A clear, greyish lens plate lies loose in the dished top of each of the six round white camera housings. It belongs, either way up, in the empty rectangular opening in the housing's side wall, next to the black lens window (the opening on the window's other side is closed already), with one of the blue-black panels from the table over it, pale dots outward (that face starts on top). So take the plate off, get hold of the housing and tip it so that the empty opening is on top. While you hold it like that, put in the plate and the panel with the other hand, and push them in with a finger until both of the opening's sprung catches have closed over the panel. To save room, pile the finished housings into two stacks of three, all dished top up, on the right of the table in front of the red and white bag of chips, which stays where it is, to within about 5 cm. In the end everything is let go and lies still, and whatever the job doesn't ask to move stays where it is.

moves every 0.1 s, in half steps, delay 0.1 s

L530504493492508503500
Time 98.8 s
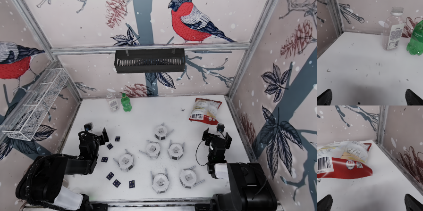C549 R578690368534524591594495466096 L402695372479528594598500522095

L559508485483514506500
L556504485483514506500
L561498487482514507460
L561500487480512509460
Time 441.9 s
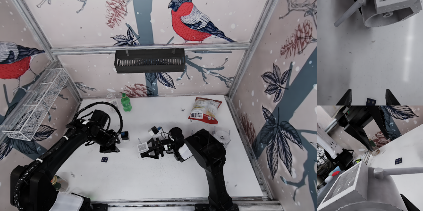C549 R473690339403500474479558579078 L442687342539592508510504401044

L433564485493516527500
L422576485490518530500
L438562489492514526500
L441562492493514524500
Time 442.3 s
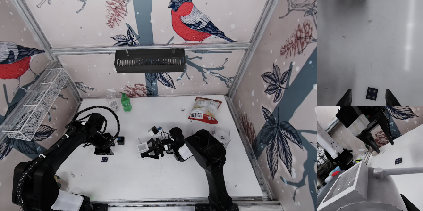C549 R473690339403500474479558579078 L433694341530595504503503400044

L435564492495516525500
L428572491493516527500
L438562489492514526500
L449556489492514523500
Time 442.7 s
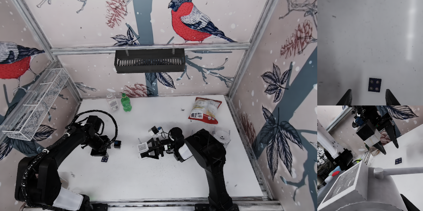C549 R473690339403500474479558579078 L424702342522598502497503400044

L457550489493512521500
L457550486492510520500
L460548483490508518500
L467538485492506514500
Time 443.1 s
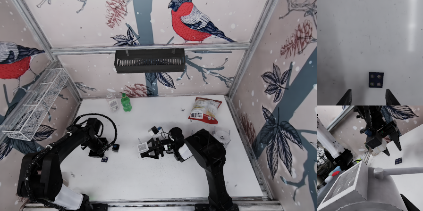C549 R473690339403500474479558579078 L419708343515599501491503400044

L477536483492504511500
L484534482492502509500
L487536479490502507500
L489534480490500507500
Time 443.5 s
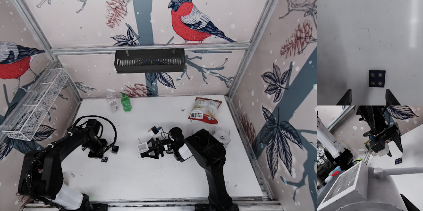C549 R473690339403500474479558579078 L417711343512599502489503401044

L489532480489500509500
L490534479487500507500
L489532477487500507500
L490528476489500506500
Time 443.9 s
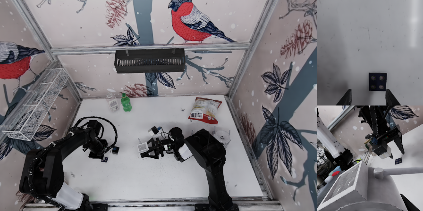C549 R473690339403500474479558579078 L417713343512599502488503401044

L490520476489500506500
L491518477490500507500
L491516477489498506500
L490516476489498506500
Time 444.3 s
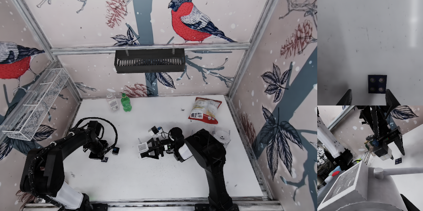C549 R473690339403500474479558579078 L417714343512599501488503401044

L491514480490498504500
L494510483492500503500
L496504487494500503500
L497502492
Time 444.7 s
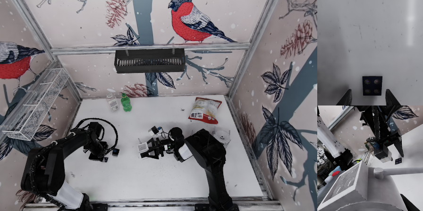C549 R473690339403500474479558579078 L416716341510600498488500401044

L499500493
hold
hold
hold
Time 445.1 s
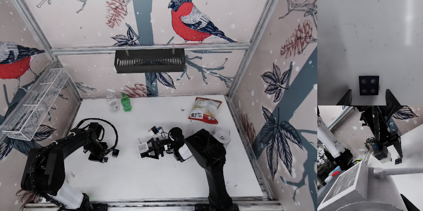C549 R473690339403500474479558579078 L416716340509600497488498401044

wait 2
L497508503
L493514504
L490518507501498499500
L490518513
L493516516
